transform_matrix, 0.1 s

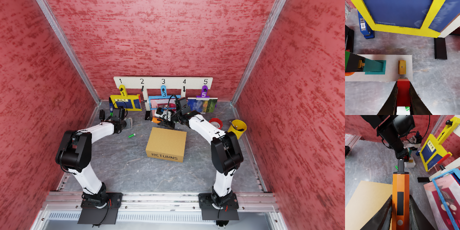R 379 11 202, 18 83 -52, 98 -10 19, 28. L 453 262 79, 64 7 -77, 12 -99 1, 20. Camera -125 -63 881, 63 0 -77, 1 -100 0
right matrix: -0.103 0.978 0.184 0.379 0.547 -0.098 0.831 0.011 0.830 0.186 -0.525 0.202; gripper: 0.028
left matrix: 0.763 0.116 0.636 0.453 0.093 -0.993 0.069 0.262 0.640 0.006 -0.768 0.079; gripper: 0.020

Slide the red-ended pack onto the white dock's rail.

right matrix: -0.104 0.977 0.186 0.379 0.539 -0.102 0.836 0.010 0.836 0.187 -0.516 0.205; gripper: 0.000
left matrix: 0.764 0.113 0.635 0.452 0.090 -0.994 0.068 0.262 0.639 0.005 -0.769 0.078; gripper: 0.000
